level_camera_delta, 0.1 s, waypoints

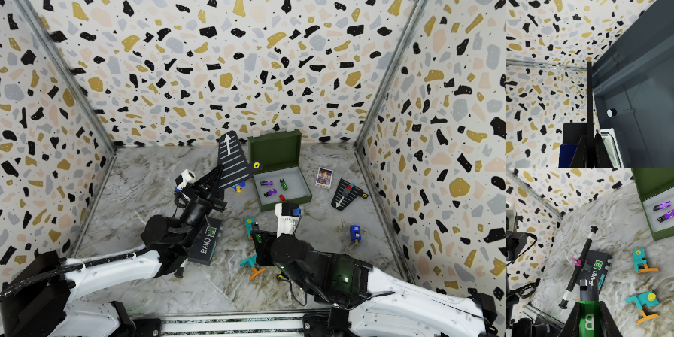R 15 608 290, -54 46 71, 78 58 22, 17. L -78 484 398, 48 -49 72, -51 -83 -23, 5. Camera 884, 0 77 64, 100 0 0

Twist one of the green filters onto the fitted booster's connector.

R476420473500492533486 L500501500500499499495
